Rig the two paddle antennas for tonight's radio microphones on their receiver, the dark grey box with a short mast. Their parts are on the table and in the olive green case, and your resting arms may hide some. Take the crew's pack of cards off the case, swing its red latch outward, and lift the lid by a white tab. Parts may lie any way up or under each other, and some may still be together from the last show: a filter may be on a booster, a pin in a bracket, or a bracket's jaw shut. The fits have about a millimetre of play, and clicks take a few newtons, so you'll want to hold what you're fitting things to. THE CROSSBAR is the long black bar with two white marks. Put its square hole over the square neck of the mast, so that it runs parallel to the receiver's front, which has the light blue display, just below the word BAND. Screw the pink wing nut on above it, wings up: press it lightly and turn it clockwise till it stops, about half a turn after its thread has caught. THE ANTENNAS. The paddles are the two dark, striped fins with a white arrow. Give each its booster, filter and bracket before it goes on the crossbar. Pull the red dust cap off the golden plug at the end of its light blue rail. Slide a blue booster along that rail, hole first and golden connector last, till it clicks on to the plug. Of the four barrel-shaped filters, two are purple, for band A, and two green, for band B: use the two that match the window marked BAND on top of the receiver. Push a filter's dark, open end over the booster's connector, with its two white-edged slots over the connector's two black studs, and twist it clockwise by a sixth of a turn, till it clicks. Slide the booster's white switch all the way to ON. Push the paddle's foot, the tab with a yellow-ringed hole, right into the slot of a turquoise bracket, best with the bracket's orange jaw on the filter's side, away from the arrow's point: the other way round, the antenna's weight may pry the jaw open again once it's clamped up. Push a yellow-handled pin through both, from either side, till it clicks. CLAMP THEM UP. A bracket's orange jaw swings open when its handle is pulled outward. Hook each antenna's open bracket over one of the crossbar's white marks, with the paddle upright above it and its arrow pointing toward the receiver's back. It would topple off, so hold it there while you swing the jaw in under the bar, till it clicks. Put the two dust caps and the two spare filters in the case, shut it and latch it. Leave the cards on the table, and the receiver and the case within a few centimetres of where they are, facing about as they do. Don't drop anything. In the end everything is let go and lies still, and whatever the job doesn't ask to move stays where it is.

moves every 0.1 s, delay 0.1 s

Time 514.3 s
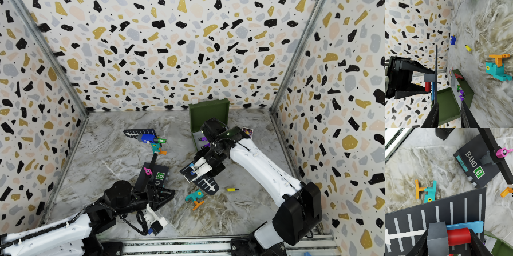C551 R507673338459591499439473574047 L484677318591528530473596491024

R488508474493491500490 L502495496510506501500
R493509481493494500490 L506497497508505500500
R496510486493497500490 L509498499506504500500
R498511489493498499490 L511498500505503499500
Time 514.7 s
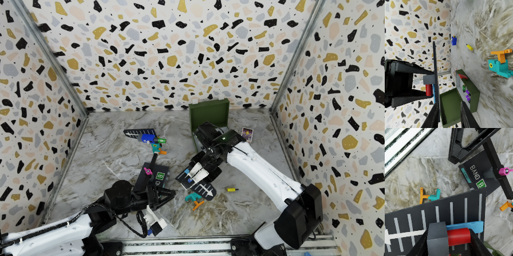C551 R504672332458591496433473569047 L485677318592527529471596500024

R498512490493498499490 L511495500504503498500
R498512490493498499490 L511491501505502497500
R498512491493498499490 L511490503505502497500
R499511492493499499490 L512489503505501497500
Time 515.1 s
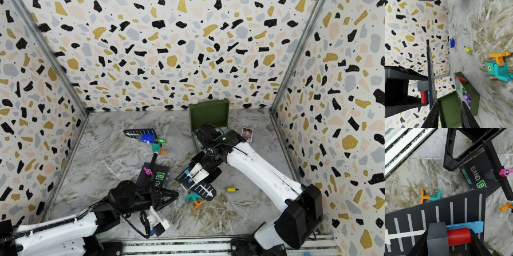C551 R504672332458591495433473569047 L488680318592529527470595502024

R499509494495499499490 L509487503505501497500
R499508497496500499490 L507484503505501496500
R499506499 L505483504504500496500
R500503500 L505484504504500496500
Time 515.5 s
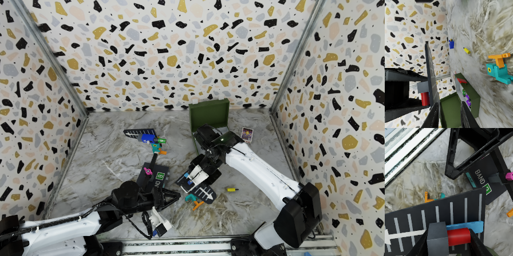C551 R504674330459591490432477570047 L489681318592529526469595504024

L505485503503500497500
L505485503503501497500
L504487502502501497500
L502493501
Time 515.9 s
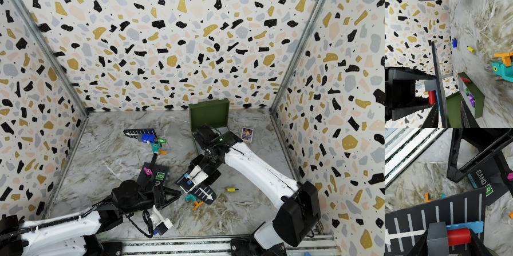C551 R504675330459591489432477570047 L490678319593526527471596506024

hold
hold
hold
hold
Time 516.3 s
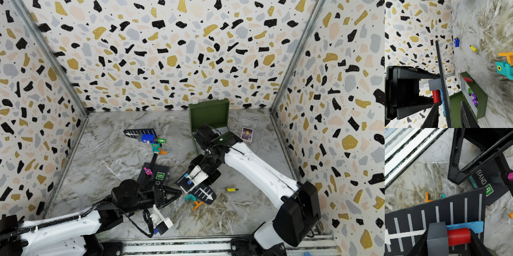C551 R504675330459591489432478570047 L490677319593525527472596507024

hold
hold
hold
hold
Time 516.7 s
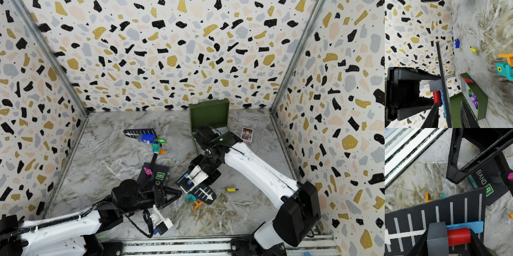C551 R504675330459591489432478570047 L491677318593525526472596507024

hold
L504496503499498498500
L508492506497497495500
L510491507495496492500
L510492507494495491500
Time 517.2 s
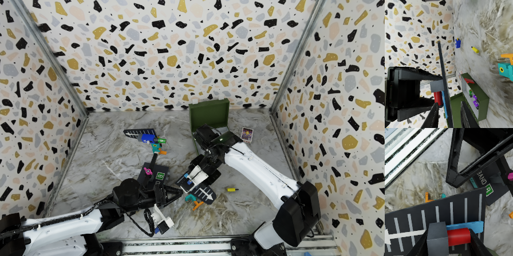C551 R504675330459591489432478570047 L492676319594524526474596506024

L513496505494495490500
L514498505495494490500
L510499504496495492500
L507497505497495494500
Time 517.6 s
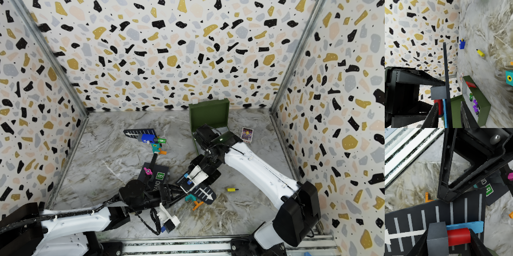C551 R504675330459591489432478570047 L497677320594519527480598501024

L505496506498496495500
L506499505498497497500
L507500505499497498500
L508499504499497498500
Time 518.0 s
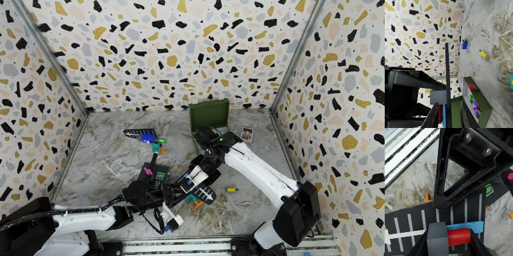C551 R504675330459591489432478570047 L499677321595517528483599499024

L508500503499497498500
L505501503499497499500
L502500503499497499500
L500498503499497499500
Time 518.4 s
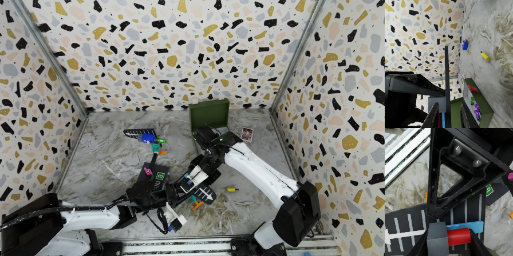C551 R504675330459591489432478570047 L501677321595516528483599500024

L500499503499497499500
L500500502
hold
hold
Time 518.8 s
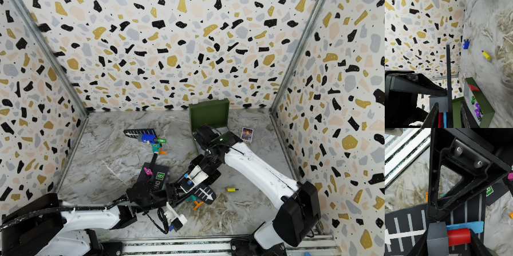C551 R504675330459591489432478570047 L502677322595515529484599500024

L499501502499499500477
L499501501499499500477
L499501500499500500492
hold
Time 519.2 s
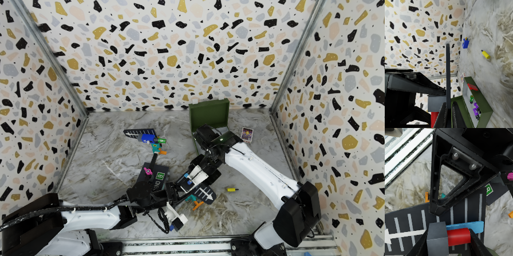C551 R504675330459591490432477570046 L502677322594516530484599498005

hold
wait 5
R500500500500500500514
R500500500500500500514
R500500500500500500511
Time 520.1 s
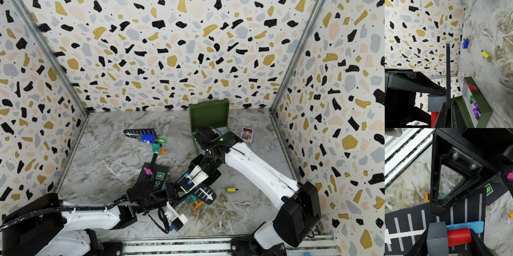C551 R504675330459591490432477570054 L502677322594516530484599498005

hold
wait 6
R505489501
R510479503
R511470503499504500500
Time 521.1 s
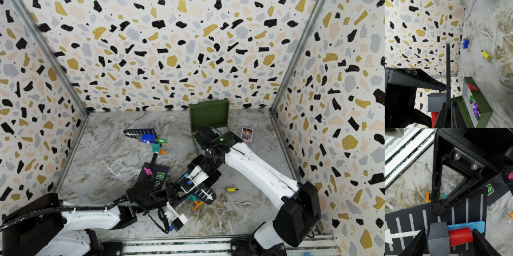C551 R504674329459591489432478570059 L502677322594516530484599498005

R511466505498508499500
R507476501493514498500 L493505496500497506496
R503485499490520496500 L485509491499495512496
R499495498488524495491 L478516487498493518496
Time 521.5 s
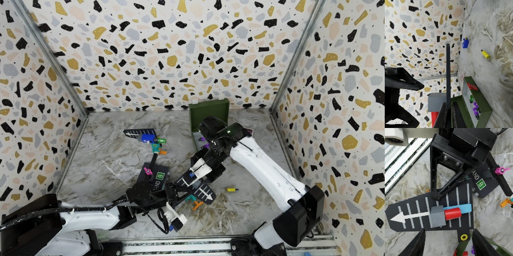C551 R506665331458590491438479576059 L501677321594516531483599498005

R496498500488526495491 L473527486496492524496
R494500502488528495482 L479534492495493523496
R493500503489528495482 L485535498495494519496
R493500504490528495488 L492530501496496514496
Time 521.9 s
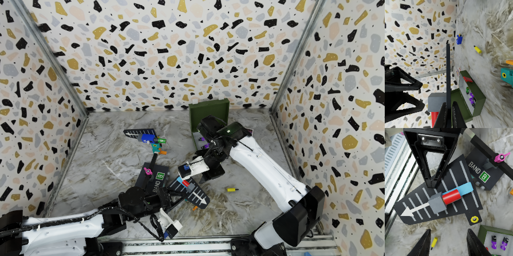C551 R506664329459591490458491590041 L495676317590526536473596497005

R492500506491529495500 L495520501497498510496
R492499507491529494500 L498514500498500507496
R491499507491529495500 L499511499498500505496
R491499508491529495500 L500507499499500503496
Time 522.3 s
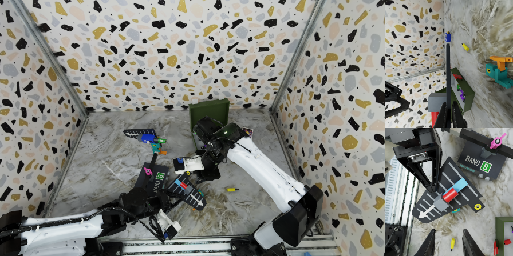C551 R504664328461591490484503599034 L493681317586534537465594494005

R492500507491529495500 L501503500
R491499507492529495500
R491499507492528495500
R491499507492528495500 L502497500
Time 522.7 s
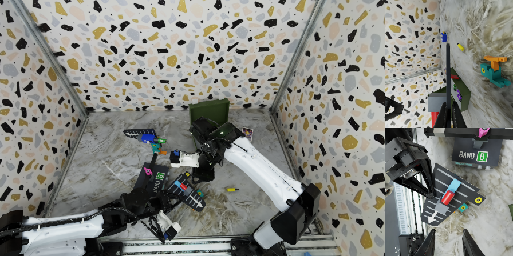C551 R502664328462592491511514598034 L493683317585537537463593493005

R490500507492529495500 L502496500
R490502506492529495500 L502496500
R489503506492529495500 L502496501
R490505507495522496500 L501496501
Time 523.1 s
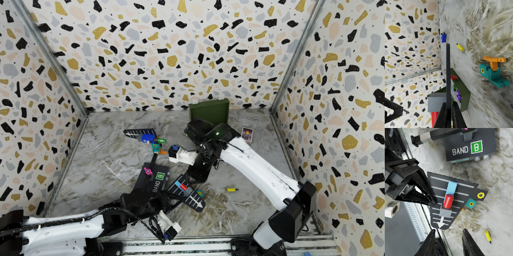C551 R500664327464593491537523590034 L493683317585537537462592493005

R491507508498516497500 L501496501
R491508509500510498500 L501497501
R491510509501507499500 L501497501
R492512508501505499500 L500497501
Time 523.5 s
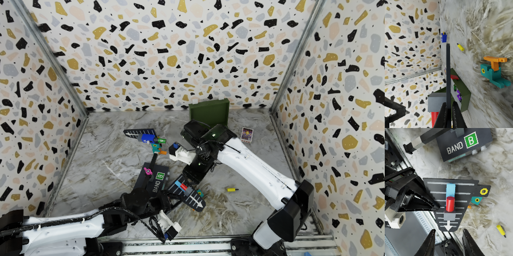C551 R499665326465593491552527581034 L493683317585537537463592493005

R492514508501505498500 L500498501
R492511508502503499500
R493508509503502499500
R495507509503501499500
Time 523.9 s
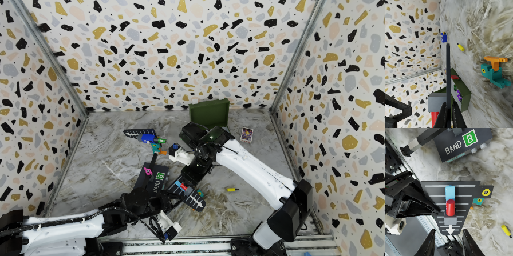C551 R498667326466593491556528578034 L493683317585537537463593493005

R496506508503500499500
R496506508503500499500
R496506507503500499500
R496505506
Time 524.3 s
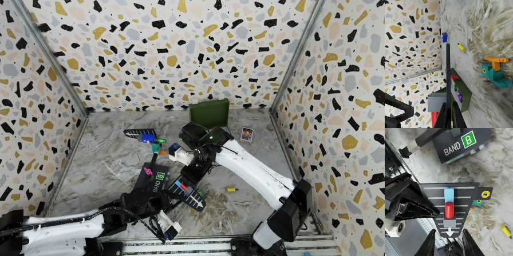C551 R497668327466594492556527578034 L493682317585537537463593494005

R498503504
R499501503
hold
hold
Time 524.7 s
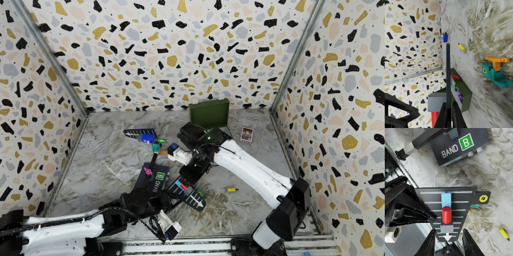C551 R497669328466594494556525579034 L493682317585536537463593494005

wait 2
R496508499500499501500
R492514499501499502500
R491515498
R491511499501500503500
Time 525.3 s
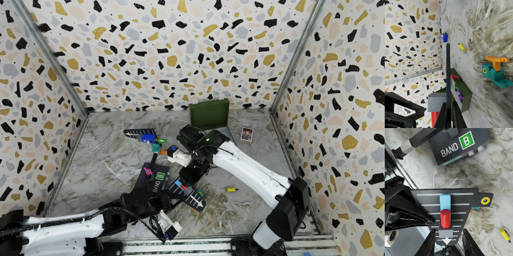C551 R496672328467594493556525579034 L493682317585536537463593494005

R491507502502501503500
R493506501502501503500
R494506500
R496505499
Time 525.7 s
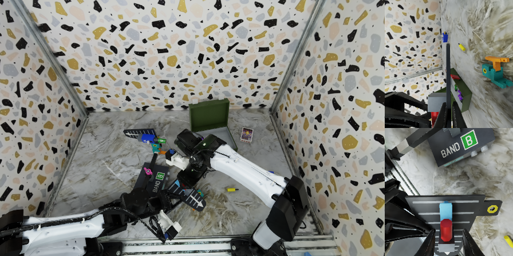C551 R494676328466594493556526579034 L493682317585536537463593494005

R497504498
R498503497
R498501498
R499497499
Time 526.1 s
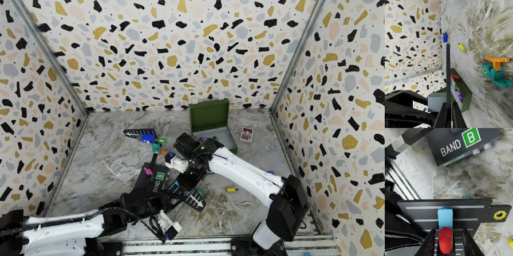C551 R494680327467594493556526579034 L493682317585536537463593494005

R499493500502500503500
R499492500502500503500
R500492499
R500493499
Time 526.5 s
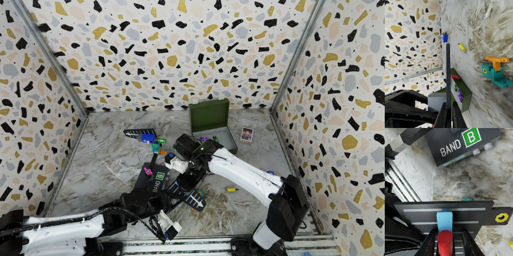C551 R493681327466594493556526579034 L493682317585536537463593494005

R500493499
R500495499501500501493
R500498499500500500493
R500500499500500500486
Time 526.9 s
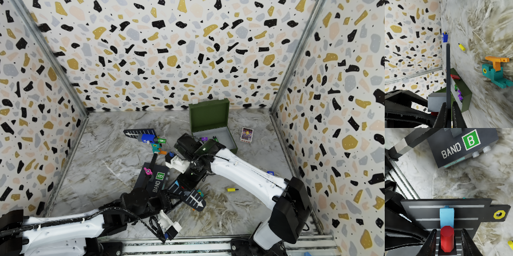C551 R493679327464593495556526579029 L493682317585536537463593494005

R500500499500500500486
R500500499499500500487
R500500500500500500490
R501500500499500500491
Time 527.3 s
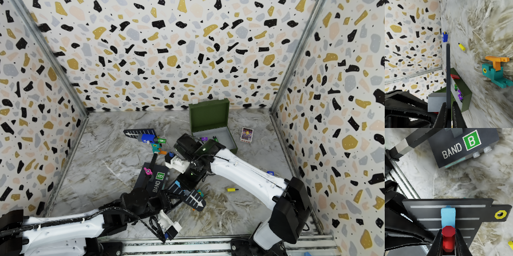C551 R493679327464593495555526579015 L493682317585536537463593494005

R501500500499500500495
R501500500499500500495
R500500499500500500495
hold
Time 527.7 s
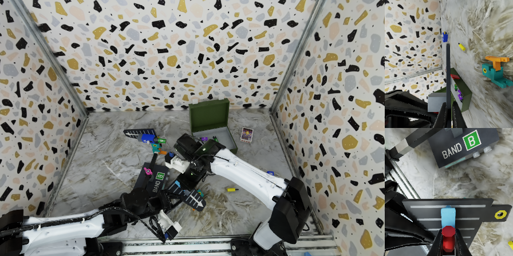C551 R493679327464593495555526579014 L493682317585536537463593494005

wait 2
R497499503
R494498505
R491496507501499500490
R488495510
R486496512
R485496513
R484496513503499503490 L501502498
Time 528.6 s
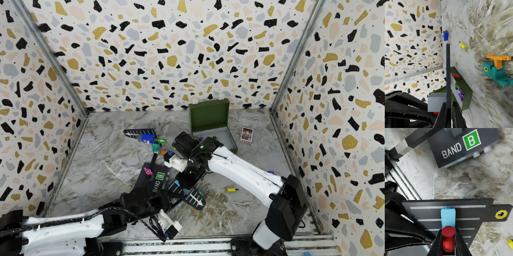C551 R492678327466594493556526579014 L493682318585536539464593494005

R483495513502499503490 L501502497
R481495514503499504490 L502502497
R480494515503499504490 L502503497
R480495514503500505490 L502503496
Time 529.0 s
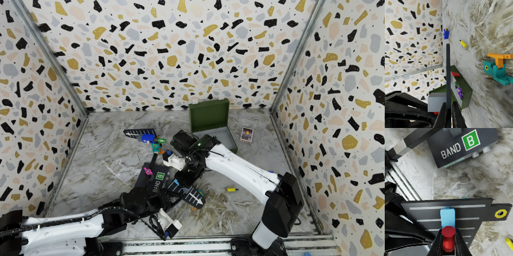C551 R492678328468595492556525579014 L493681319585535540465593493005

R480495513504500506490 L502503496500503501497
R480495513504500506490 L502503496500503502497
R480495513504500506490 L502503495500503502497
R480495513504500506490 L502503496500503502497
R480495513504500506490 L502503496
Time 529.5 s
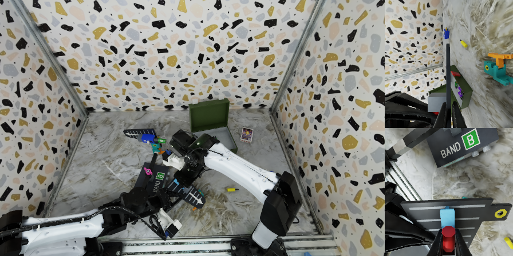C551 R492678328469595492556525579015 L493681319585535540465593493005

R481495513504500507490 L502503496
R481495513505500507490 L502503495500503502497
R481495513505500507490 L502503495500503502497
R481495513505500507490 L502503496500503502497
R481495512505500507490 L502503495
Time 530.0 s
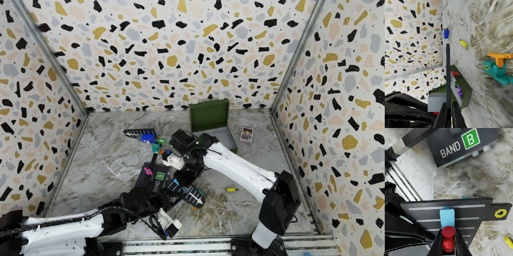C551 R492678328470595491556525579014 L492681319584535540465593492004

R482494512505500507490 L502502495
R481493512505500508490 L502501495
R481493512505500508490 L502501495
R482493512505500508490 L502501495
R481493512505500508490 L502501495
R500500500500500500490 L500500500500500500497
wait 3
R499500500499497498490
R499500500499495495490
R499500500499495496490
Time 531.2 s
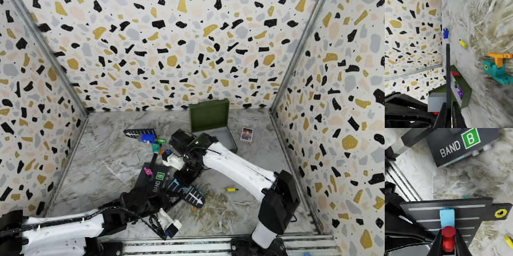C551 R492678328471595490556525579014 L492682319584535540464593493004

R499501500500496497490
R495500503502495500490
R492498505503494501490
R488497508504493501490
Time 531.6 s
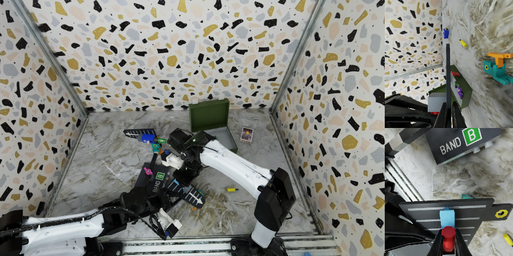C551 R492678329474596488556525579014 L492681319584535540465593493004

R485496510504494502490
R483496511503496501490
R482495511502499502490 L501501497
R481495512502500502490 L501501496
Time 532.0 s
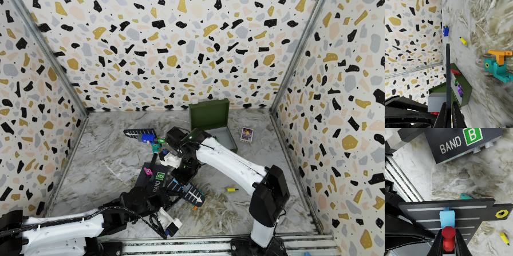C551 R491678330478597486554524580014 L492681320584535542465593493004

R480494512503500505490 L502501495
R477493514505499507490 L502501495
R476492515506499508490 L502501494499503500497
R476492514506499509490 L502501494499503500497
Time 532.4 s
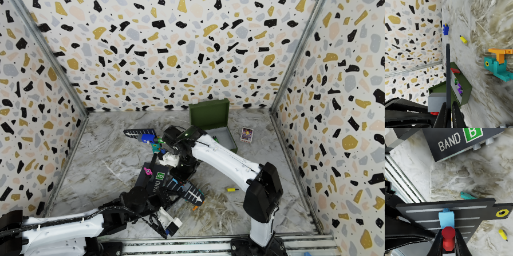C551 R491678330482597484555524580014 L492681321583535543465593492004

R476493513506499509490 L502501493499504500497
R477493512506499510490 L503502492499504500497
R477493512506499510490 L503502492499504500497
R477493512506499510490 L503502492499504500497
R477493512506499510490 L503502492499504500497
R477493512506499510490 L503502492499504500497
R477493512506499510490 L503502492499504500497
R477493512506499510490 L503502492499504500497
R477493512506499510490 L503502492499504500497
R477493512506499510490 L503502492499504500497
R477493512506499510490 L503502492499504500497
R477493512506499510490 L503502492499504500497
R500500500500500500490 L500500500500500500497
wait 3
R499500500501496499490
R499500500501492498490
R499500500501492498490
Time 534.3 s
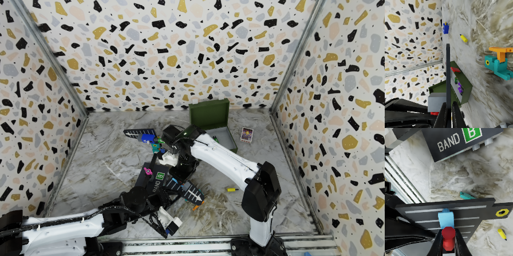C551 R491678331483597484555523580014 L492681321583535544465593493005

R499500500501493498490
R496499502503492500490
R493498503504491501490
R490498505504491502490
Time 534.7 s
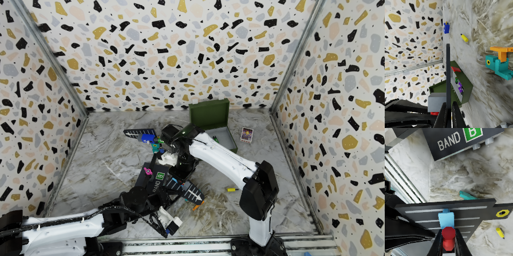C551 R491677331484597483554523581015 L492681321583534544465593493004

R487497507504492502490 L500502499
R485497508502495501490 L500502498
R483496509500498500490 L501502497
R483497508 L501503496
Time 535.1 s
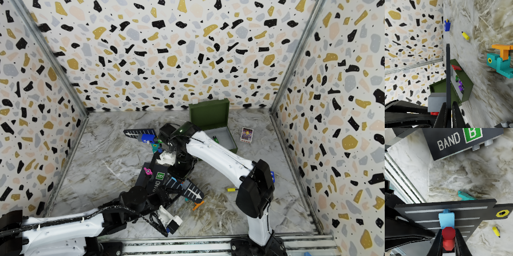C551 R490677332488598482552521583015 L491680322582534546466594493004

R481496509502499504490 L501503495
R479495510504499506490 L502503494499503501497
R478495511504499507490 L502503494499503501497
R475494513505498509490 L502504494499503501497
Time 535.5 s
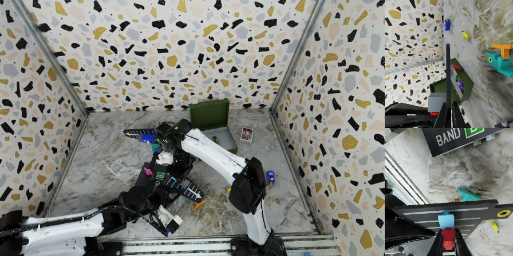C551 R490677332493598479553521582014 L491680322582533547466594493004

R473494513506497510490 L502504494499503502497
R472494514507497511490 L502504493499504502497
R473495513507497511490 L502505492499504502497
R473495512506498512490 L503506492498505502497
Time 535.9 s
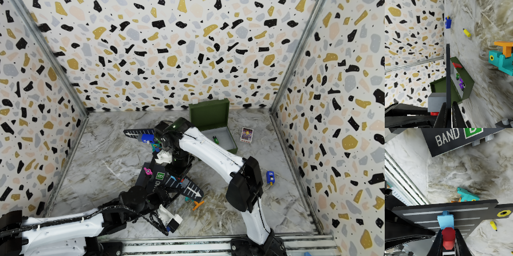C551 R490676333495598479553521583014 L491680323581533548467594493004

R474496512506498512490 L503506491498505502497
R474496512506498512490 L503506491498505502497
R474496512506498512490 L503506491498505502497
R474496512506498512490 L503506491498505502497
R474496512506498512490 L503506491498505502497
R474496511506498512490 L503506491498505502497
R474496512506498512490 L503506491498505502497
R474496512506498512490 L503506491498505502497
R474496512506498512490 L503506491498505502497
R474496512506498512490 L503506491498505502497
R474496511506498512490 L503506491498505502497
R500500500500500500490 L500500500500500500497
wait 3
R499500500502496501490
R498500500503491501490
R498500500503492501490
R499500500503493500490
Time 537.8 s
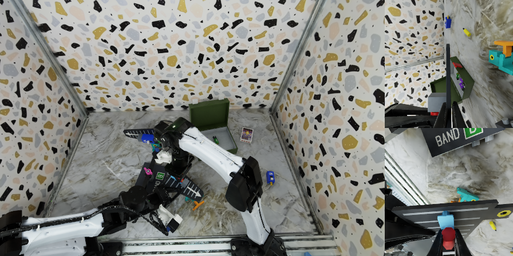C551 R489676333495598479552520583014 L491680323581533548466594493005

R495498502503492501490
R492497504504491502490
R488496506504491503490
R485496508504492503490
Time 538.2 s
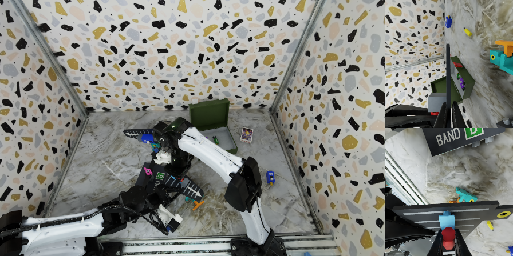C551 R489676333496598481549519585014 L491679324581532549467594493005

R484497507503497504490 L501502497
R489498504502498503490 L502501496
R501502498 L496496508500495498497
R508506495496500495490 L493492516502491497496
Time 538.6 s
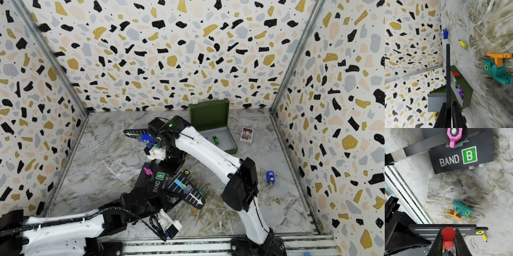C551 R482674337488599488544516588015 L493682318584536540463593495005

R510506494495500494490 L493492516502491497496
R510506493495500494490 L494492515502491497496
R510505493496499494490 L496492512502493497496
R510504493496499495490 L497492508501495497496
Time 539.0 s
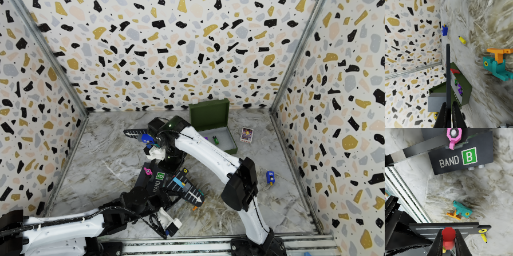C551 R482674337488599488544516588015 L492682321583536543463593494005

R510503493496500495490 L499493505501497497496
R510502494496500495490 L500495502
R510502493496500495490 L501496500
R509502493496500496490 L501498499
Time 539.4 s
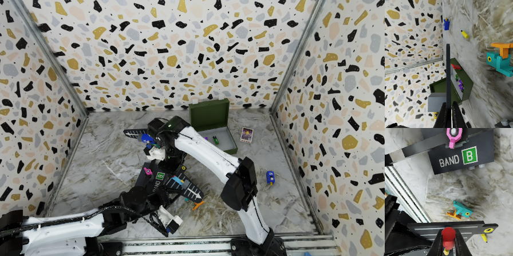C551 R482675337489599487544517588015 L491681322582534547465593493005

R509502493497499496490 L500498499
R509502493497499496490 L500498499
R509502493496499496490 L500499499
R509501493497500496490
